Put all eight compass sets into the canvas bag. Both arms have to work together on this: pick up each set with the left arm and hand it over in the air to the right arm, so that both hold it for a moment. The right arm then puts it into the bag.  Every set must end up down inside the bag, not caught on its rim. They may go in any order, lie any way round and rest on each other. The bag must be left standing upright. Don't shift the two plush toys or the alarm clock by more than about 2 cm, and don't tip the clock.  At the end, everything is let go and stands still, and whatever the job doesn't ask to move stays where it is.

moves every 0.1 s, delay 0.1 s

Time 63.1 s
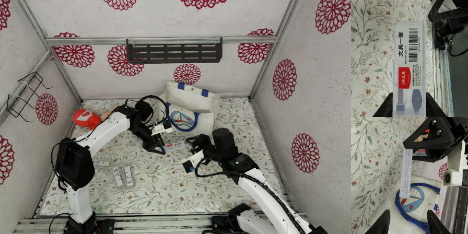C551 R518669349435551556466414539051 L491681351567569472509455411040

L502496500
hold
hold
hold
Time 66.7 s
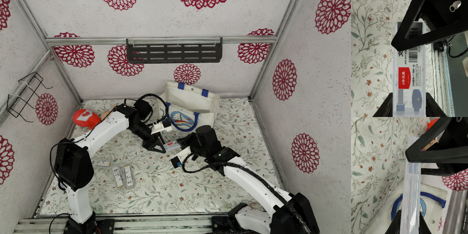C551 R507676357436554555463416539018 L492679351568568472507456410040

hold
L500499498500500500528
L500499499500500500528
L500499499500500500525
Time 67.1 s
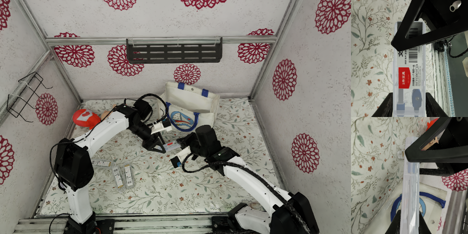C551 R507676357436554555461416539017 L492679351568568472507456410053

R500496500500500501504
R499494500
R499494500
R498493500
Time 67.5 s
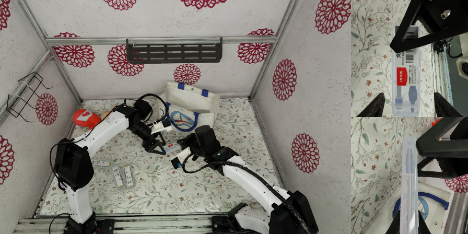C551 R507678357437556554459417539017 L492679351568567472507456411066

R499493500 L493495504
R499493500 L486491509502500500500
R500486507498503504500 L464493508492492503500
R502479514496505505500 L444497508482484505500
R507463533491510509500 L434504512475473512500
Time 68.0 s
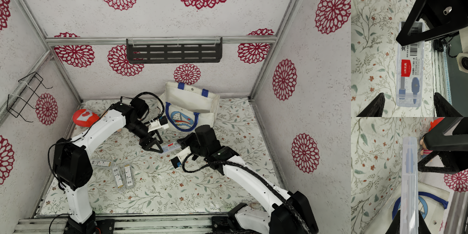C551 R507675358437555555461417539017 L486678353569567474512454412066

R511457546484514512500 L436509512472467517500
R515457556478517514500 L450515515476464525500
R516461556474518515500 L459522519480463532500
R518474554471518515500 L467528524485461537500
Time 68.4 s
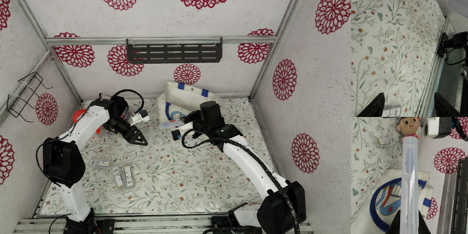C551 R511655376440551561480416551017 L468679360567571480546439435066

R519486553468517515500 L472530530490459540500
R520505552467518514500 L477531536495457540500
R520518552466518512500 L481533539499455540500
R519539548466518509500 L483537542503452539500
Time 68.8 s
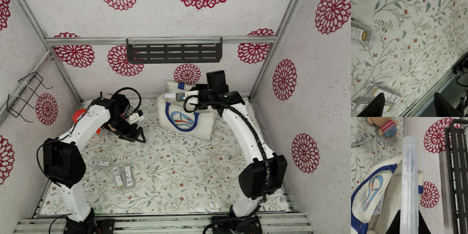C551 R517643399444555562505427568017 L461685365545589492583455466066

R518553546465518506500 L484541544506450538500
R515572536466517502500 L485540545512449536500
R513583529467516498500 L485537546517448534500
R511587514469514494500 L486534546523448530500
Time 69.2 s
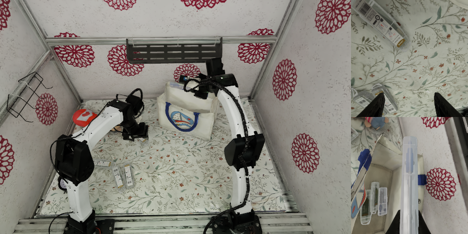C551 R522653417451567556522448582017 L460696374513599507599487505066

R509582508473512491500 L486531546528448528500
R507575498476510490500 L487527544531452524500
R506569494479508489500 L487524541532455522500
R504567488480507488500 L487517534529465517500
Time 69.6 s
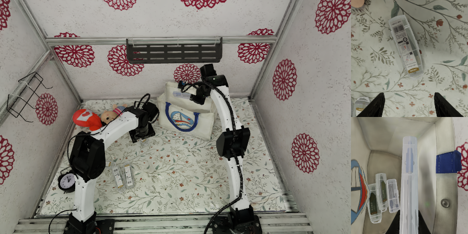C551 R525675423462581545530465589017 L460705382482595525588504547066

R503566488481506488500 L488510529525473514500
R506564488482505487500 L488504520518483511500
R510566487482505486500 L489503515512489509500
R512559487484504486500 L491504511507494508500
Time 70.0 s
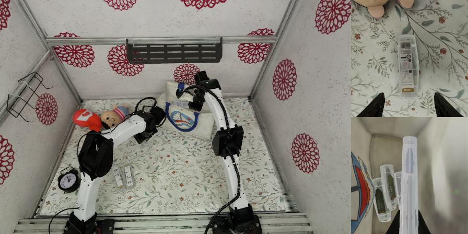C551 R525690421473590534532475591017 L459708388468588536574500568066

R512550486486503487500 L492505508504497508500
R509538488489502490500 L492506507503498509500
R506532489491501493500 L492506507503498509500
R504526490492501495500 L493505505502499508500
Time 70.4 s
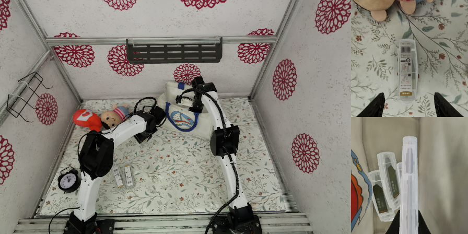C551 R528699419482594528533479592017 L458708389465586537571499570066

R503524490492500496500 L495502503502499506500
R501517492494500497500 L497498502502500504500
R501516492494499497500 L499497501
R501517492494499497500
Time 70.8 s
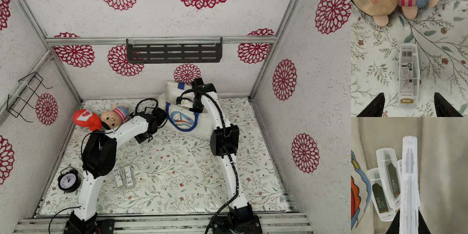C551 R529701419484595527534480592017 L457709390460583539571501571066

R500518492494499497500
R501518492494499497500
R500514494495499498500
R501508496497499499500
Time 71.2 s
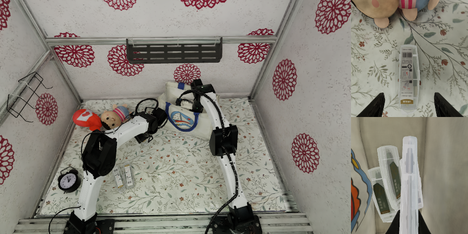C551 R528704418486596524533482593017 L457709391459582539571502571066

R501502498
R501496500
R500495500
R500491502
